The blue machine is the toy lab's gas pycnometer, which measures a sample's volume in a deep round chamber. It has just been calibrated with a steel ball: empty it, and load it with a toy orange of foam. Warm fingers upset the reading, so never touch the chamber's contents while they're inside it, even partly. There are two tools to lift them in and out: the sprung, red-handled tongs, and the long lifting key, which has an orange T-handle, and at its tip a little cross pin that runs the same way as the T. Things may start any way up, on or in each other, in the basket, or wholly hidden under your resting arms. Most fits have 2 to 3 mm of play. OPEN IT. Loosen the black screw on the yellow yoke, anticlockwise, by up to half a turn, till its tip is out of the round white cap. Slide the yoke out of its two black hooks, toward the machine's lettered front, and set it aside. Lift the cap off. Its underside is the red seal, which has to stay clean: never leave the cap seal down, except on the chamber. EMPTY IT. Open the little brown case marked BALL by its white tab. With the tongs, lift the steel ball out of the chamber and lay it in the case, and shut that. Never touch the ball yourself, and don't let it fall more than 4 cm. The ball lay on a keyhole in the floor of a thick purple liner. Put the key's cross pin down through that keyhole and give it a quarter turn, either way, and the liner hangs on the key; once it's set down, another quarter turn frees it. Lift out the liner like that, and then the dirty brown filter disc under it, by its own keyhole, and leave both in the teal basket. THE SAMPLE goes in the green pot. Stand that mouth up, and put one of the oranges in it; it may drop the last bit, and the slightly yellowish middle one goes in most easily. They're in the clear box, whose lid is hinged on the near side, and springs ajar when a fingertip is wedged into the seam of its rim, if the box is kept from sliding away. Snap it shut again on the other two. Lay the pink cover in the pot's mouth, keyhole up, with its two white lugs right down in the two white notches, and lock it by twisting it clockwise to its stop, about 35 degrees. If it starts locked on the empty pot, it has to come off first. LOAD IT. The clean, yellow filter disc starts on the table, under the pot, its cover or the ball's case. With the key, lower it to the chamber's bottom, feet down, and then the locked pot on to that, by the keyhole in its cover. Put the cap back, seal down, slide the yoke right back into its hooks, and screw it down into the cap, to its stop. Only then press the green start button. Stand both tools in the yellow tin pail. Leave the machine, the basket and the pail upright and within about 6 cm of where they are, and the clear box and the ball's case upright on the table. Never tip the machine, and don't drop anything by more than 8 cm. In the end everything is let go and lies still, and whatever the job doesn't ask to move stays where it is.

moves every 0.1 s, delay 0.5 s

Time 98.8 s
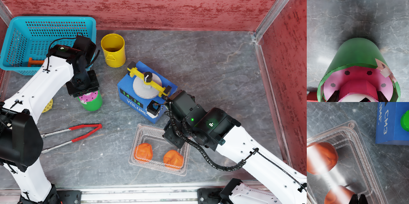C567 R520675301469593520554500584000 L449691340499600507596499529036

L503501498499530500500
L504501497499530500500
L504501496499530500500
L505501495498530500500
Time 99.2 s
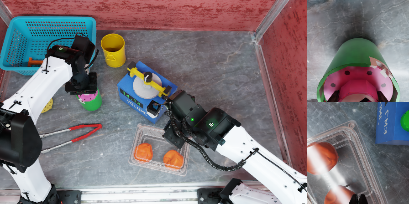C567 R520675301469593520554500584000 L449691340500600508600500502036

L505501494498529500500
L505501493497527500500
L504501491496520499500
L504501490496514499500
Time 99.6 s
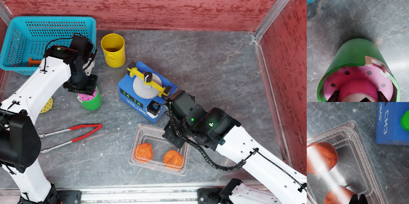C567 R520675301469593520554500584000 L448691341501600509597501476036

L504501490495509499500
L504501490495506499500
L504501490495504499500
L504501490495503499500
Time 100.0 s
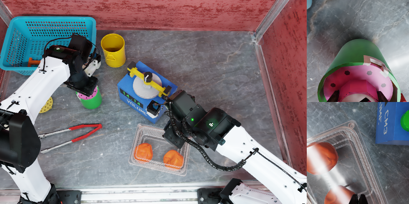C567 R520675301469593520554500584000 L448690343502599511588503453036

L504501490496502500514
L503501491496501500512
L502500494497500499508
L502499500
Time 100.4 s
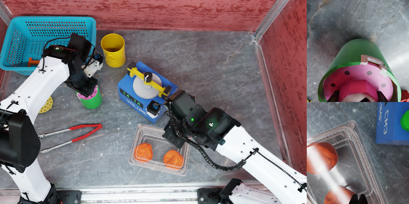C567 R520675301469593520554500584000 L448690343503599510585503448036

L502499500
L502499500
L501494497498499500500
L500489494497499500500
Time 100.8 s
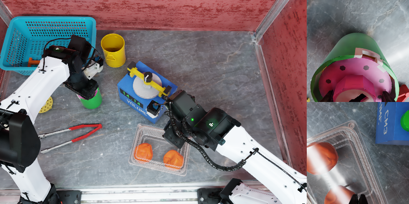C567 R520675301469593520554500584000 L448691340503600506585501447048

L500477496
L500466501
L501464509505499500500
L501469513507499500500
L501481511506499500500
L500489510506499500500
